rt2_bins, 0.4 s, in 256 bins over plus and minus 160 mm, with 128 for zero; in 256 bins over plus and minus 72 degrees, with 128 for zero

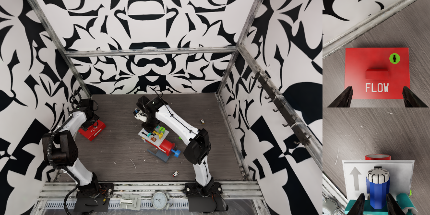R 280 -9 206, 9 18 -98, 83 -55 -3, 31. L 385 420 108, 27 41 -87, 84 -54 0, 71. Camera -133 -87 921, 62 1 -78, 0 -100 -2

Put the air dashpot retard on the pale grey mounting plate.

0 130 125 156 128 128 127 171 128 128 128 128 128 128 52
